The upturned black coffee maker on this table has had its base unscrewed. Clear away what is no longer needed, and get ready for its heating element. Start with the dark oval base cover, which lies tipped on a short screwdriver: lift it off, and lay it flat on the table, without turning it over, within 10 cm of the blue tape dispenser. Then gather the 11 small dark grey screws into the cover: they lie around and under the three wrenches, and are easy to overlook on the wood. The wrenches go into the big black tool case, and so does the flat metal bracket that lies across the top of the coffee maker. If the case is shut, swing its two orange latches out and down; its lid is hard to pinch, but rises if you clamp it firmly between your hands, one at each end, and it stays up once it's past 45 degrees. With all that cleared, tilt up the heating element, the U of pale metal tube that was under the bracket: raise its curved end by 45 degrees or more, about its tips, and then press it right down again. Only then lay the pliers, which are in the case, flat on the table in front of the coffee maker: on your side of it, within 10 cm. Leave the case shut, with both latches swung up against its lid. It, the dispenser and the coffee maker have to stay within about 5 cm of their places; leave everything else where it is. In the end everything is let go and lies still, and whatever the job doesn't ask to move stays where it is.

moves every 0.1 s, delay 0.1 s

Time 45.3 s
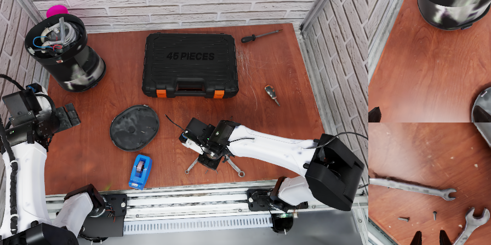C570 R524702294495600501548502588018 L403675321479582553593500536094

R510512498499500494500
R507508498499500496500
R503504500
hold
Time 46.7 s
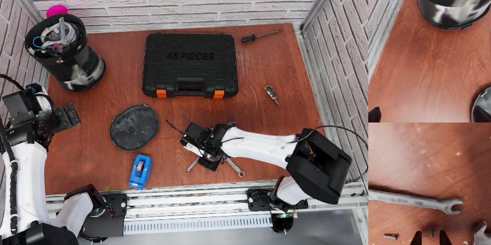C570 R526711294500600500548500588018 L403675321479582553593500536094

R500505501500500500500
R500504501
R500502501
hold
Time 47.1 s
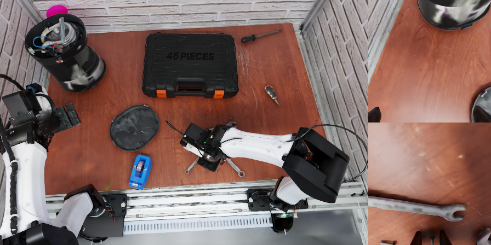C570 R526713294500600500548500588018 L403675321479582553593500536094

hold
hold
R500501501500500500482
R500500501500500500482
R500500501500500500494
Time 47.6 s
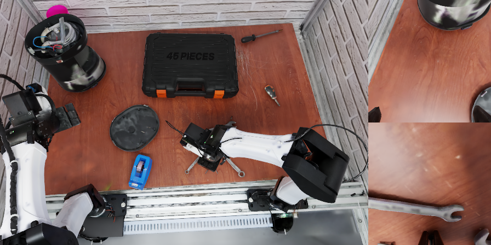C570 R526713294501600501548499588005 L403675321479582553593500536094

hold
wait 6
R503487498498500499496
R506473496497500497496
R485459509499500500496
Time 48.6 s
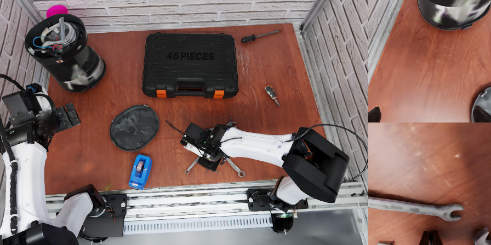C570 R527712294502600500548499588004 L403675321479582553593500536094

R461449523502500505496
R437459539505500510496
R430479543505500509496
R431495541504501507496
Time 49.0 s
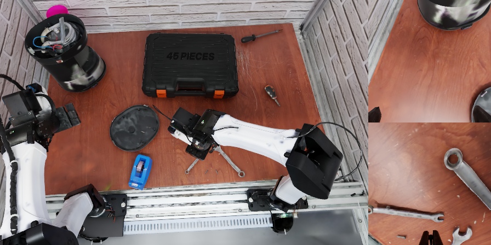C570 R512700304495600504548499587004 L403675321479582553593500536094

R431498541504501507496
R428493544505501509496
R425489546505502510496
R430500543505502510496
